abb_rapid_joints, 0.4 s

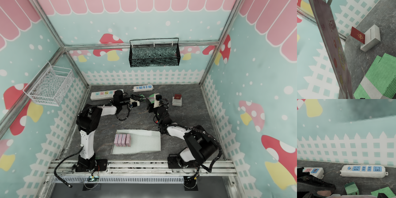R joints 32 80 30 51 13 11, 372 -113 224, 94 33 0, 32 -93 -18, 62. L joints -25 124 71 43 52 64, 436 -38 148, 24 -97 -10, -56 -5 -83, 18. Camera -152 -93 922, 60 0 -80, -3 -100 -2
T_ROB_R: MoveAbsJ [32.4,80.4,29.9,50.7,13.2,10.8], vmax, fine, tool0;
T_ROB_R: g_MoveTo 62.0;
T_ROB_L: MoveAbsJ [-25.1,123.6,71.0,43.2,51.7,63.9], vmax, fine, tool0;
T_ROB_L: g_MoveTo 17.8;

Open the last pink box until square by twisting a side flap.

T_ROB_R: MoveAbsJ [31.7,78.1,32.0,43.0,11.6,11.5], vmax, fine, tool0;
T_ROB_R: g_MoveTo 57.7;
T_ROB_L: MoveAbsJ [-24.9,123.5,71.4,42.7,51.9,63.9], vmax, fine, tool0;
T_ROB_L: g_MoveTo 16.8;
